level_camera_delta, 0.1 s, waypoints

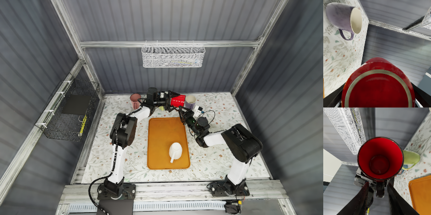R 113 694 547, -54 -8 84, 1 99 11, 37. L 98 691 616, 97 13 20, 7 -96 26, 86. Camera 901, -1 78 63, 100 1 0

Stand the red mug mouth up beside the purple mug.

R497502503500500500499 L501502500500500501459
